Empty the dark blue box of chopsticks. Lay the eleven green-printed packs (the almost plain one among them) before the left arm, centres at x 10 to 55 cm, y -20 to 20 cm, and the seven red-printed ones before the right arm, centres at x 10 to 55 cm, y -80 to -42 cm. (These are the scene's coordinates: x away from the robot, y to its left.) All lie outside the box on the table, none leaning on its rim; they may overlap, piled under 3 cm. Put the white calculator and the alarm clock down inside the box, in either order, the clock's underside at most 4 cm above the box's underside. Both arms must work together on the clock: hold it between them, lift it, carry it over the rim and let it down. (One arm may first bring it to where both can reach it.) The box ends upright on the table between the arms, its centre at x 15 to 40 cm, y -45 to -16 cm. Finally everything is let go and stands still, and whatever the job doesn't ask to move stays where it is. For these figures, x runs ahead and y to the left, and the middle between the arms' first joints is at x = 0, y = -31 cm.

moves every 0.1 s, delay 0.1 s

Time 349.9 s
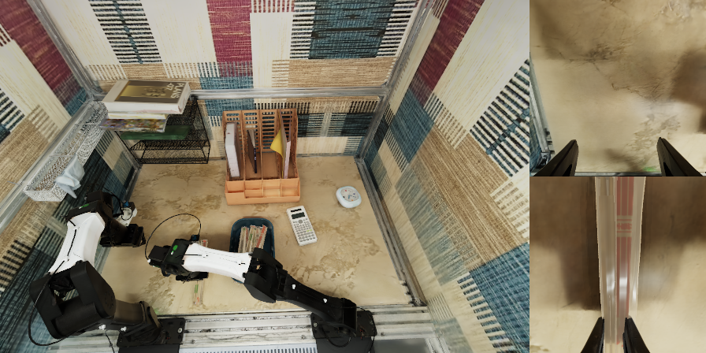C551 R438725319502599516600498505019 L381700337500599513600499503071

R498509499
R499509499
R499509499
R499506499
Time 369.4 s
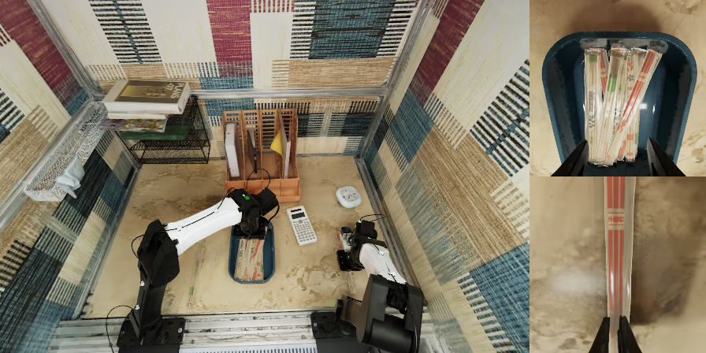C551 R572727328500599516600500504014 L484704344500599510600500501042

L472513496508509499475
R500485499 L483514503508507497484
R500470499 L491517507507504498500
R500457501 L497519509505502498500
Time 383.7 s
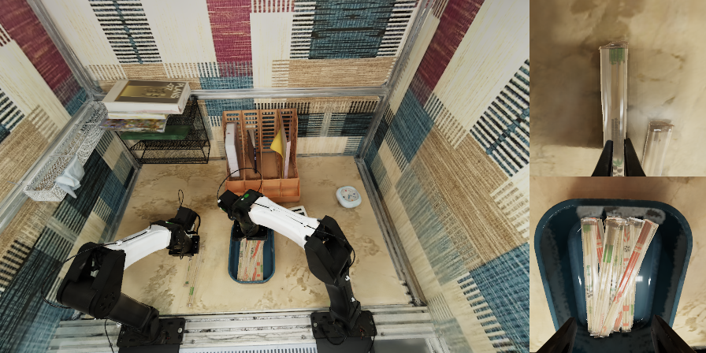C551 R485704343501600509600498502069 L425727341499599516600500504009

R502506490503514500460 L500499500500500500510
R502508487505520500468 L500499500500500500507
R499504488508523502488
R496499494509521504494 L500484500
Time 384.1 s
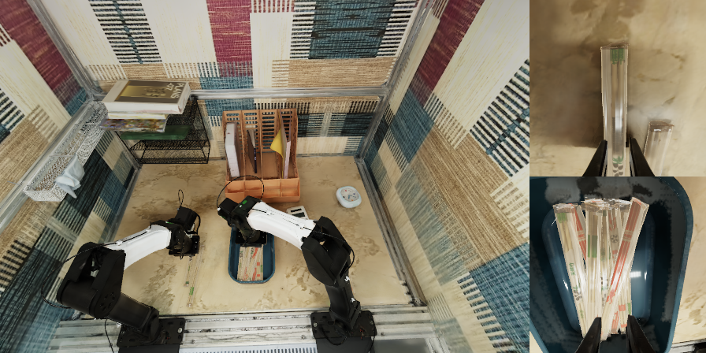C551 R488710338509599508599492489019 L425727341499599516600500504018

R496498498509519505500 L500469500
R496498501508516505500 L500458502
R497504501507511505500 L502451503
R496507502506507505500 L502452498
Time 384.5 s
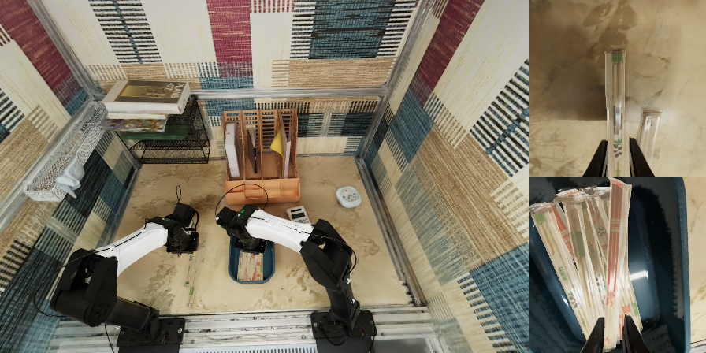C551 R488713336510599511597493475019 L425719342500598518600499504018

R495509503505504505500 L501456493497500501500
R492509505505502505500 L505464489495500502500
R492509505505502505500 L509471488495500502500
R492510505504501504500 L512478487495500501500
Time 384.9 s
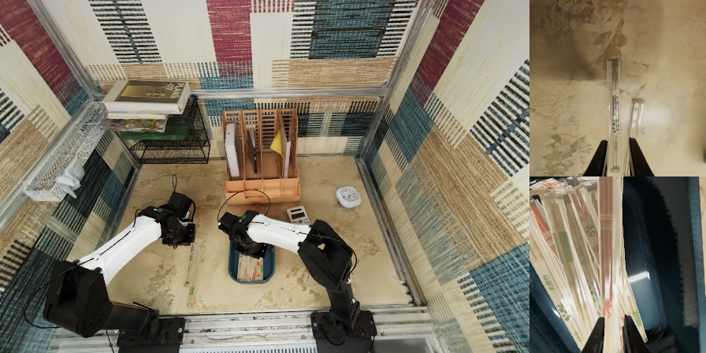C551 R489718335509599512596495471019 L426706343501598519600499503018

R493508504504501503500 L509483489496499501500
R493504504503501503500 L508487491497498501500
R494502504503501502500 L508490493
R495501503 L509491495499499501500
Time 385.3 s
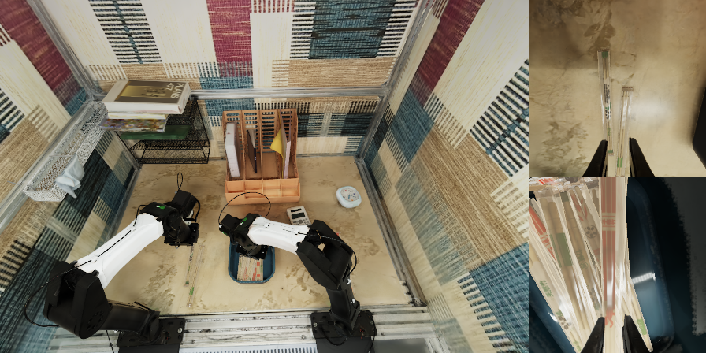C551 R488720336507599513595497470019 L431702339501599515600499502018

R497501502 L509492497
R497501502 L509492499499499501500
R498500501 L508493499
R498500501 L507494499
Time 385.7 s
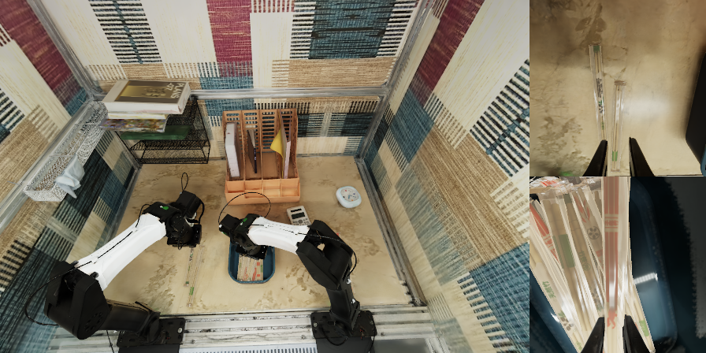C551 R488721336507599514595498470019 L433701338501599514600499501018

R498500501 L504497500
L502498501
L500498502
L500498502
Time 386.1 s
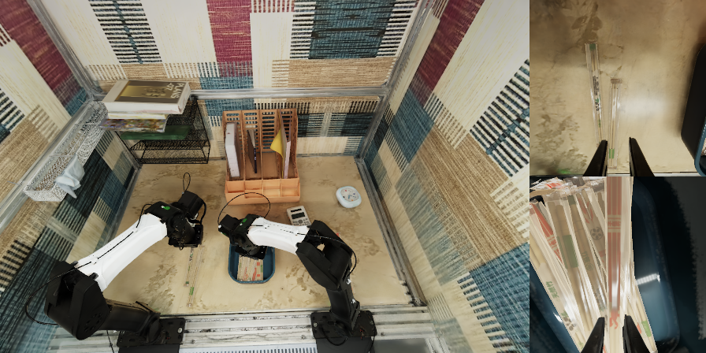C551 R487720336507599515595498470019 L435701337501599514600499501018

L500498502
L500499502
hold
hold
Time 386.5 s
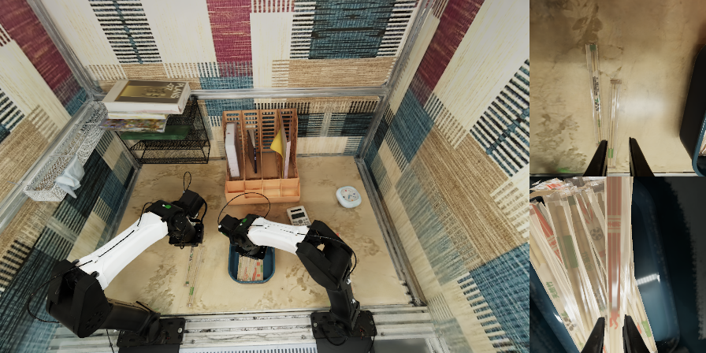C551 R487720336507599515595498470019 L435700338501599514600499502018

hold
hold
hold
hold
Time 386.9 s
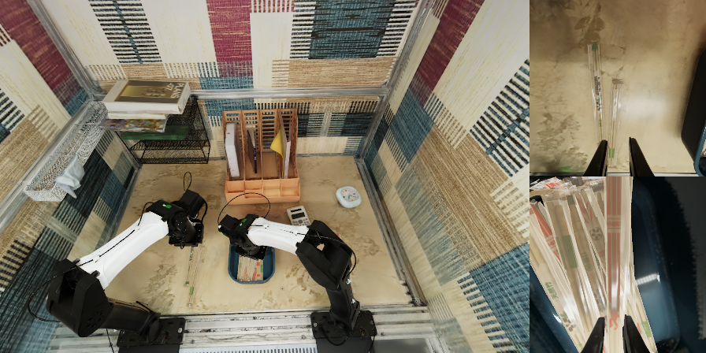C551 R487721336507599515595498470019 L434700338500599514600500503018

R500502500
R500505500
R500507500
R500510499
R501511498
R502510498
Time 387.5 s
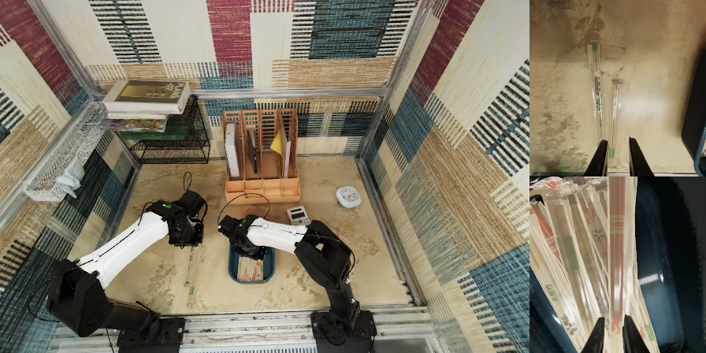C551 R487722336506599515595499470019 L434700338499599514600500503018

R502507499
R501504499
R501503499
R502503499
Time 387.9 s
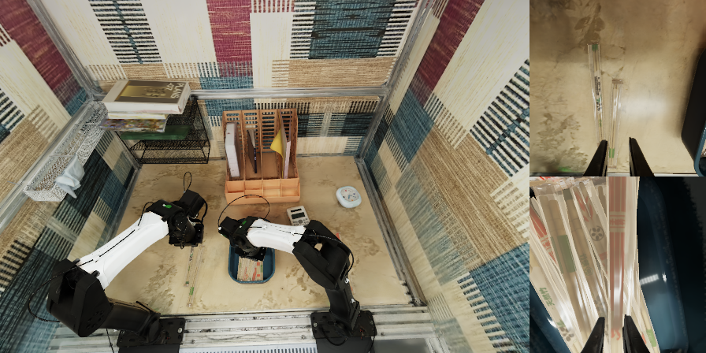C551 R487724336506599516595499470019 L434700338499599514600500503018

R502503499
R502502499
hold
hold
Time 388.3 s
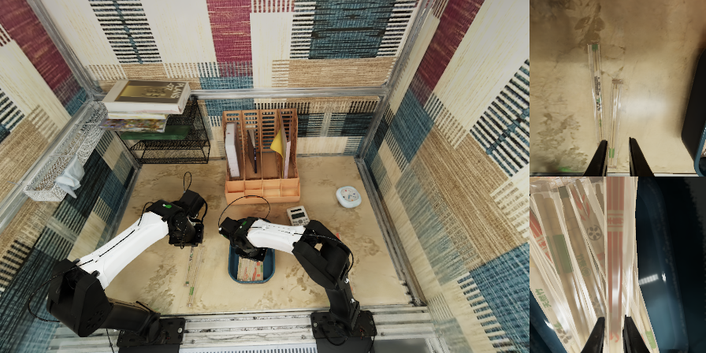C551 R487724336506599515595498470019 L434700338499599514600500503018

R501500500500500500481
R501500500500500500481
R502500499499500499492
R502500499499500499492
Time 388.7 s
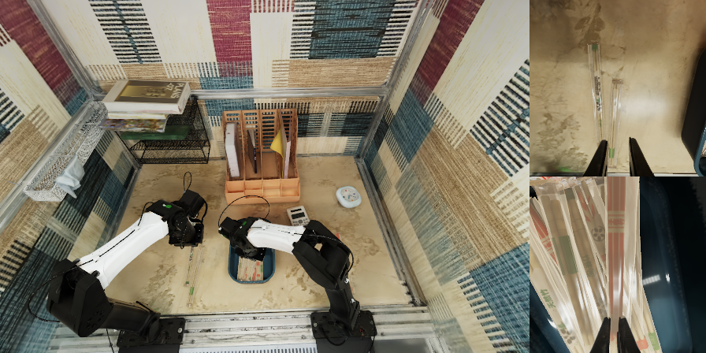C551 R486724336505599516595500470008 L434700338499599514600500503018

R502500499499500499492
R502485499
R502470499
R502456499
R498458502
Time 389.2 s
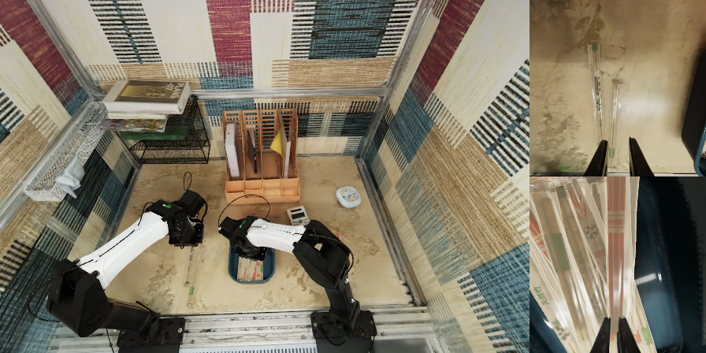C551 R488721336509599514595496470008 L434700338499599514600500503018

R501452502502500503492
R505447500502500503492
R506445501502500503492
R515451501502500504492 L511500501499500500540
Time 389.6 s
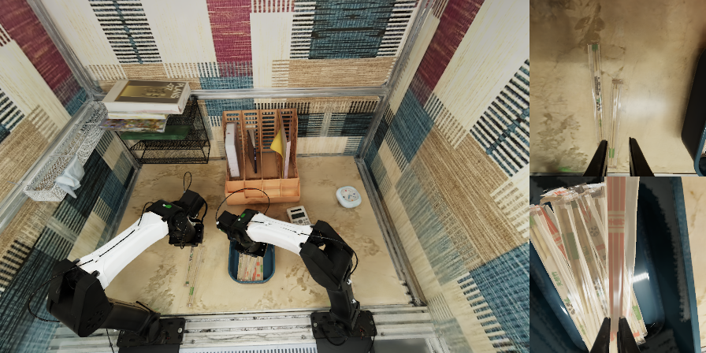C551 R488713335510599513595495470008 L434700338499599514600500503018

R525462500502500503492 L522501502499500500540
R535471498 L531501503499500500534
R538478498 L532502502499498500513
R538482497501497502492 L530501502500497500507
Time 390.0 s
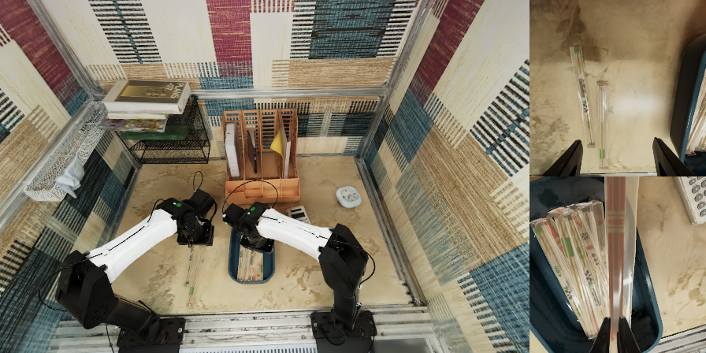C551 R497703335509599514595496468008 L444701339501599512600500499069

R536485498501496503492 L529501502500496500500
R535488498502494503492 L529501503500496501500
R533490499502493504492 L529501503499496501500
R531493499502492505492 L528502503499496501500
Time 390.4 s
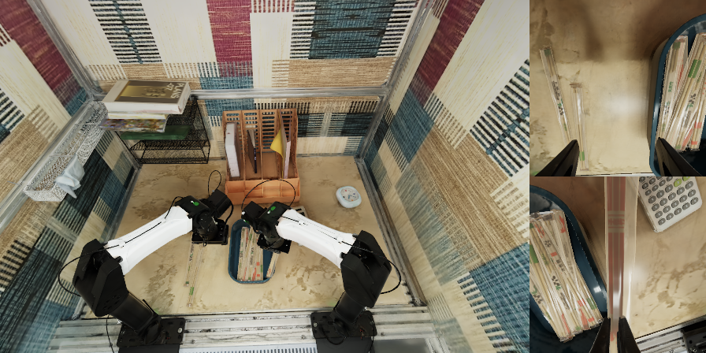C551 R509702333510599513595494470008 L454701340502599512600499499069

R529495501503492505492 L527502501499496502500
R528496501503491506492 L526502501499497502500
R526496502503491506492 L527502501499497502500
R526497502503490506492 L526503501498497503500
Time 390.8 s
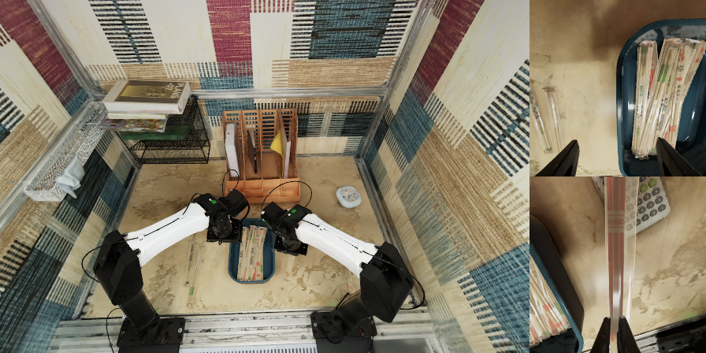C551 R524703332511599512596493475008 L467701342502599512600498499069

R526497502504490506492 L526503501498497503500
R526498502504490506492 L526504500498497503500
R526497503504490506492 L525504499498497503500
R525498504504489506492 L524503499498497503500
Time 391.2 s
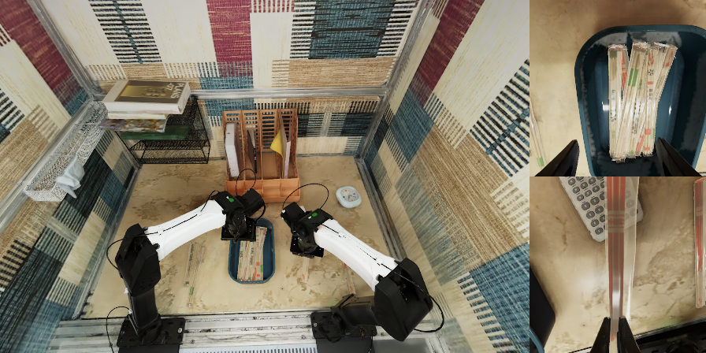C551 R536705330509599511598494479008 L478702343503599511600497499069

R525498504504489505492 L524503500498497503500
R526499503504488505492 L513503499498497504500
R526498504505488505492 L502504498498497504500
R527499504505488505492 L493504496498498504500
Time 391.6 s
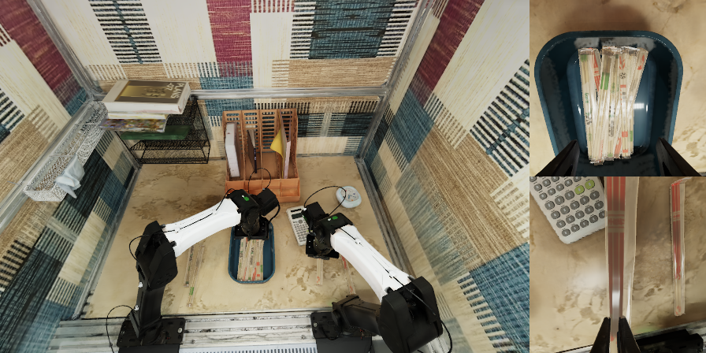C551 R547707329507599510598494483008 L487702343503599511600497499069

R526499504505487505492 L491503497499498504500
R526499505505487505492 L492503498499498503500
R526499506506487504492 L493503498499498503500
R526499507507486504492 L493503498499499503500
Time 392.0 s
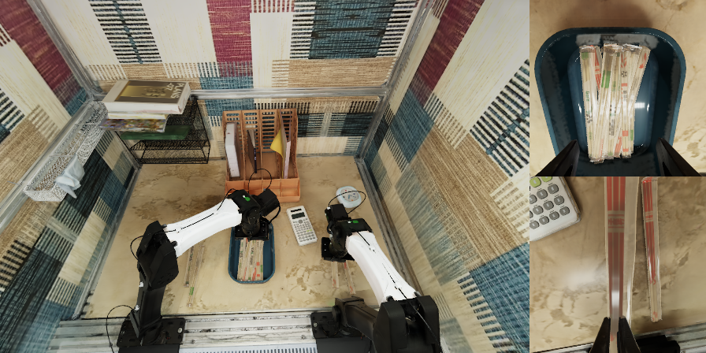C551 R559709327505599509599496488008 L486702343502599510600498500069

R526499507507486504492 L494503499
R526502508507486503492 L496503499
R526505509508485503492 L497503499
R522513509507486503492 L498502500
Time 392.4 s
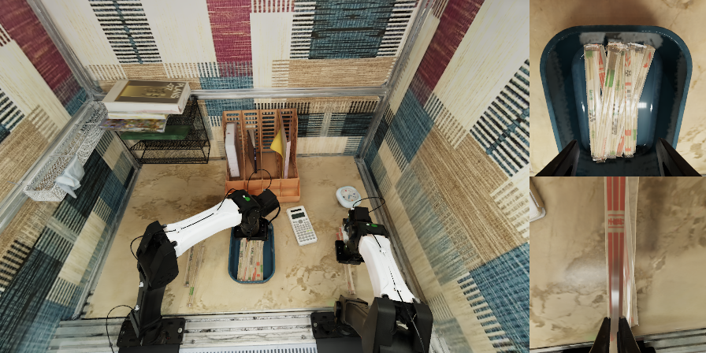C551 R568711326503600509600497492008 L485702343500599510600500501069

R520519510507487503492 L499502500
R512522512508489502492
R507520515509491501492
R504516518510493501492
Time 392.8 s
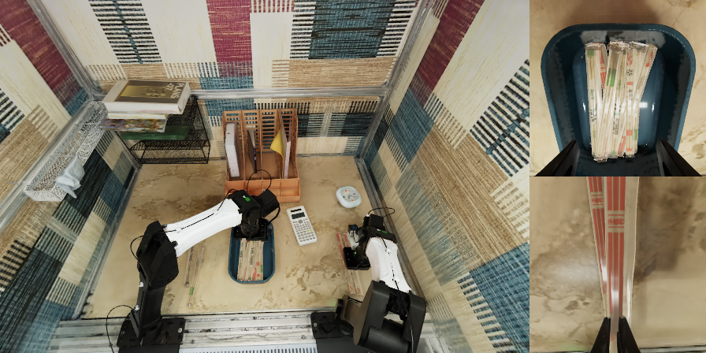C551 R575719324500600507600500499008 L485702343500600510600500501069

R503508519510495501492
R503506518509496501492
R501504517509497501492
R500505515508498501492
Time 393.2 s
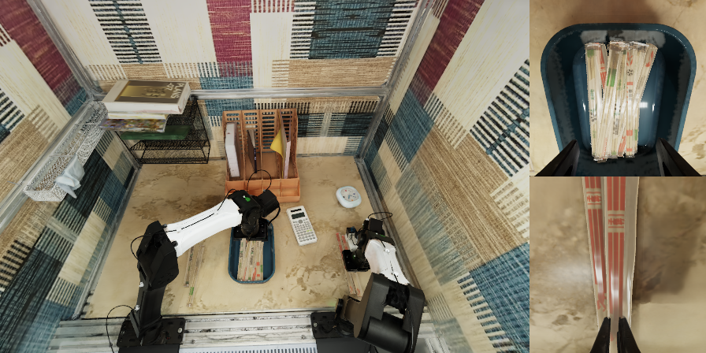C551 R576724325500600509600499503008 L485703343500600510600500501069

R500505513507498501492
R500504514507498501492
R500505514507498501492
R500505513507498501492
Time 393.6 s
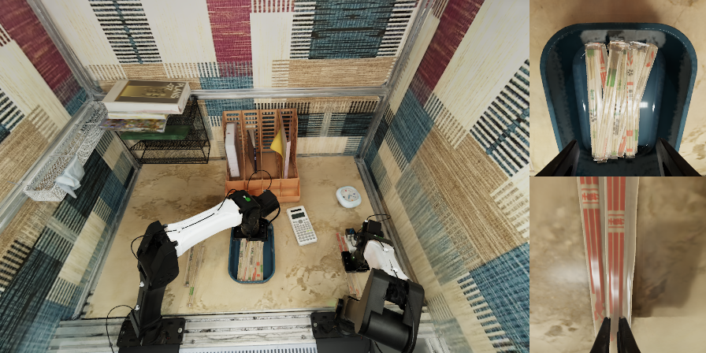C551 R576727325500600509600499503008 L485703343499600510600500501069

R499502512507498501492
R499501510506499502492
R498499508504499502492
R498499507504499502492
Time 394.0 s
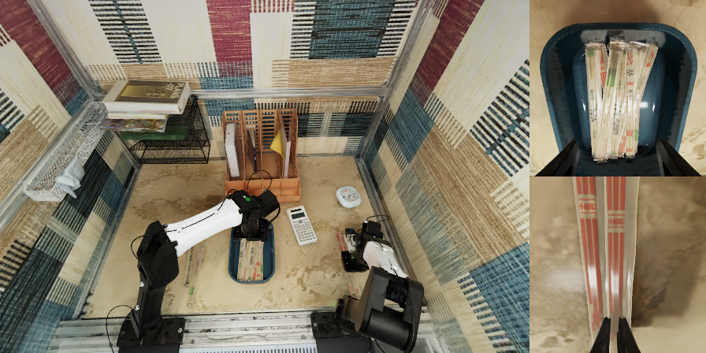C551 R576728326501599512600499504008 L485703343499600510600500501069

R498498507504499502492
R498498506504499502492
R498498506503499502492
R499498506503499501492
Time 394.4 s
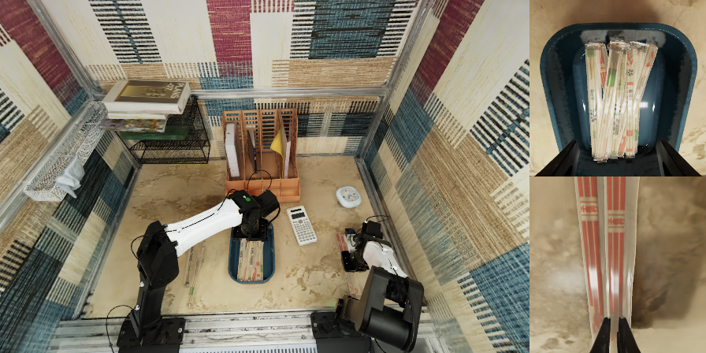C551 R576728327500599513600500504008 L485703343499600510600500501069

R500498505
R501498505
R501498503
R501498502
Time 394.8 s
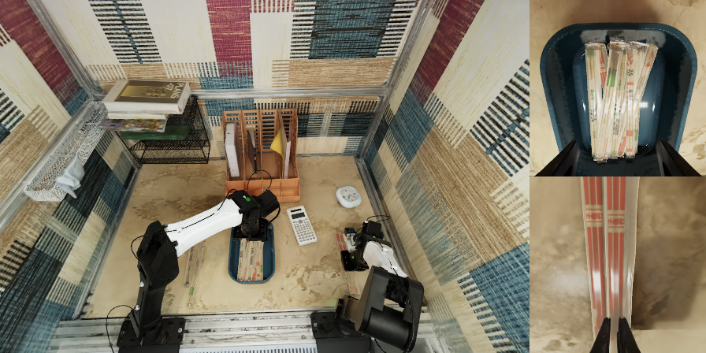C551 R575728328499599515600501505008 L485703343499600510600500501069

R501499501
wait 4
R500499501500500500514 L492504494502505500460
R500499501500500500510 L485509488504511499460
R500499501500500500507 L480514484506515499467
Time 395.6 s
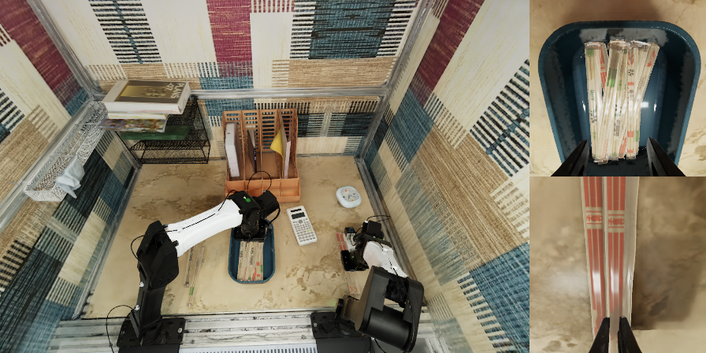C551 R575728328499599515600500505014 L483706341498600509600502499041

L485507489510516495487
R500484501 L499502499511513492493
R500469501 L507503504510508492500
R501455501 L511506506508505493500
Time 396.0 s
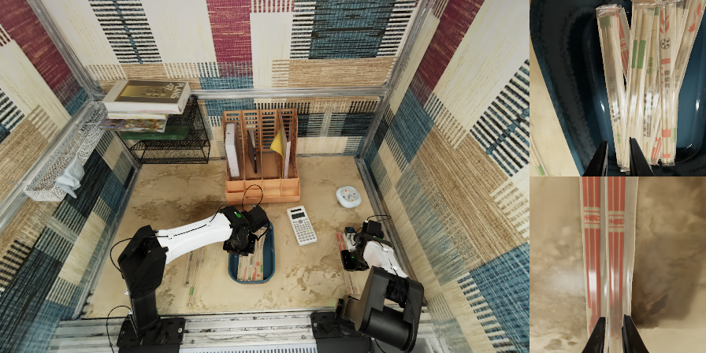C551 R576727328499599515600500505017 L475713335497599510599504487019

R499464497 L509503505506503495500
R494468491496500502500 L508505503505502496500
R490469488494500503500 L507507503504502496500
R489460491495500502500 L505514501503501497500
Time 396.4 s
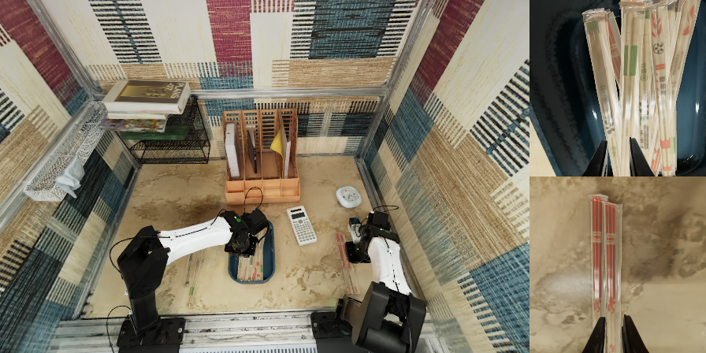C551 R577714331500598519600499504017 L477717336500599514599502485019

R491467494497500501500 L504511500503501498500
R481475495496501502500 L505505501503501498500
R473483496494502502500 L505502502502501498500
R477488497494502501500 L504501501
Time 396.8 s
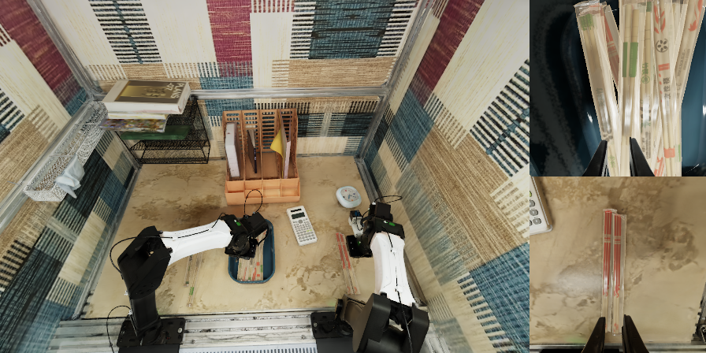C551 R573703331499598519600500507017 L477720336501599515599501484019

R480492500496504500500 L502501501
R482498500496505500500
R481499502496505499500
R487499502497505499500
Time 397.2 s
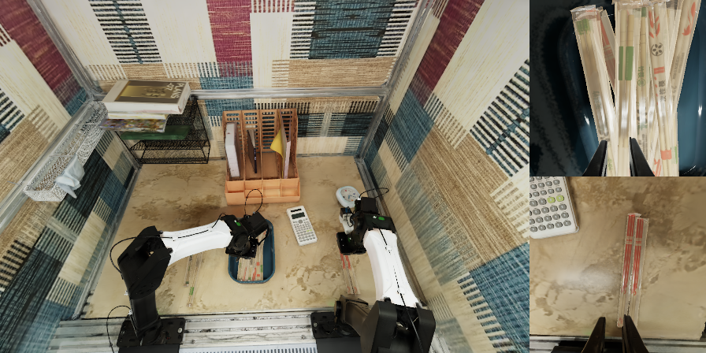C551 R564701333497599517600501508017 L478720336502599516599500484019

R492499503497505499500
R493499502497505498500
R492499503498504498500
R492500502498503498500
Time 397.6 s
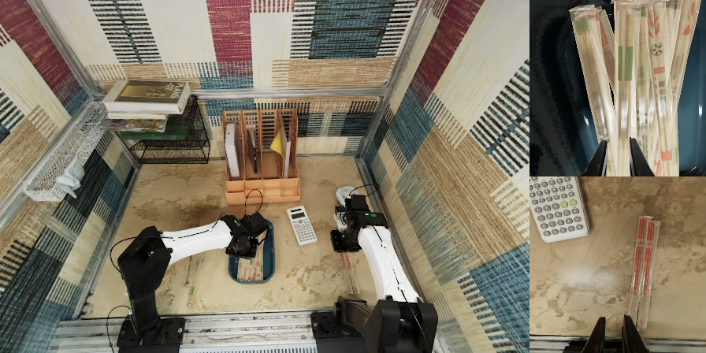C551 R561701334497599516600502507017 L478720336502599516599500484019

R494500502498503498500
R494500503498503498500
R494499504498503498500
R496499503499503498500
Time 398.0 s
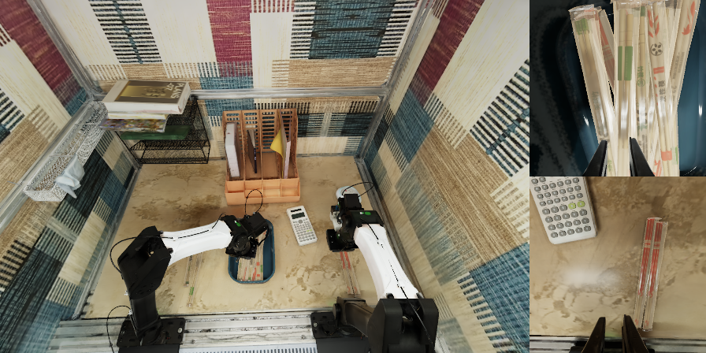C551 R558701334497599514600502506017 L478720336502599516599500484019

R499499502499503498500
R501499501499502498500
hold
hold
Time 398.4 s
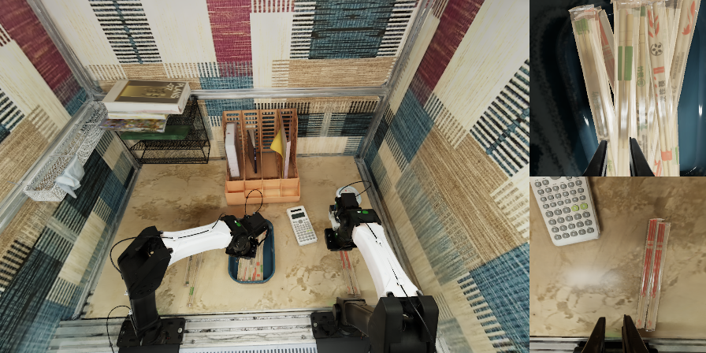C551 R557701334498599514600502505017 L478720336502599516599500484019

hold
hold
hold
hold
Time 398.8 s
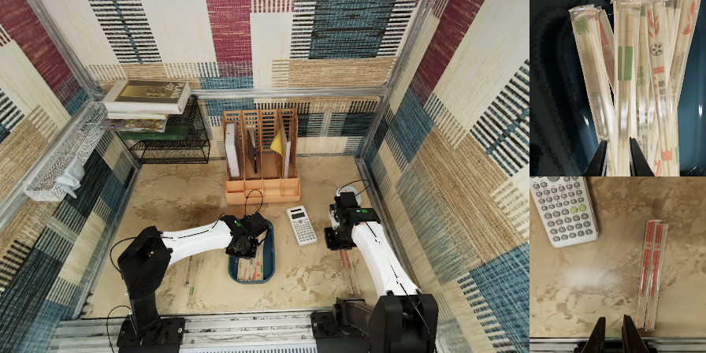C551 R557700335499599514600500504017 L478720336502599516599500484019

hold
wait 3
L502500498
L504501496
L504501496
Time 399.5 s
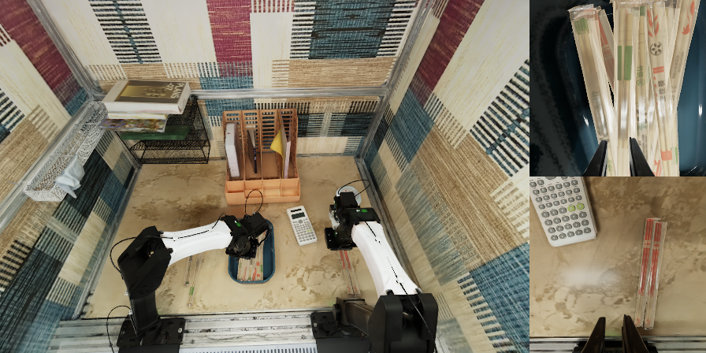C551 R557700335500599514600500504017 L478720336502599516599500483019

L502501498
L500504500
L500507501
L500510501
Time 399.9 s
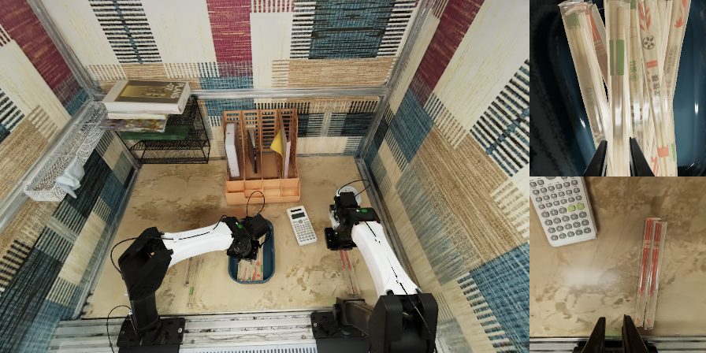C551 R557700335500599514600500504017 L479720335503599516598500482019

L500511501
L500509501
L500507502
L501505502
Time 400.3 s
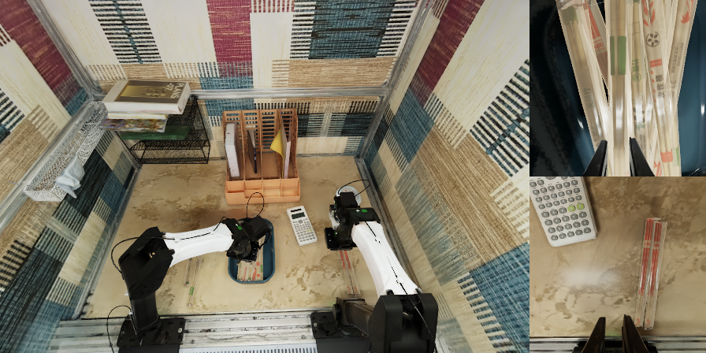C551 R557700335500599514600500504017 L479722335503599516598500482019

L501505502
L500505501
L500504501
L500503501
